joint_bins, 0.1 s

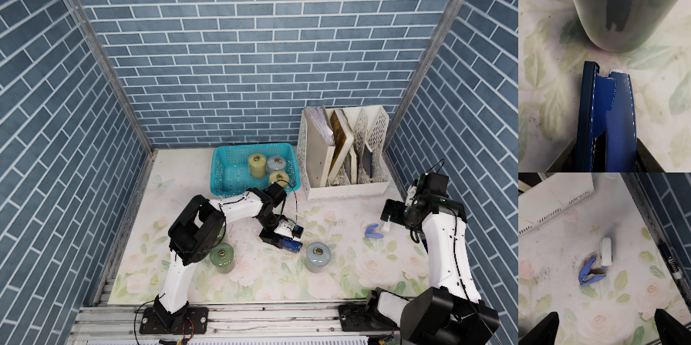R joints -25 66 61 -59 1 1, 244 -415 173, 37 -17 -91, -42 -91 0, 90. L joints -43 121 84 -44 29 72, 250 -45 22, -24 -44 -87, -89 46 2, 45. Camera -125 29 883, 63 1 -78, -1 -100 -2

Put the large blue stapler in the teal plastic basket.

128 128 128 128 128 128 255 128 125 132 121 128 128 80
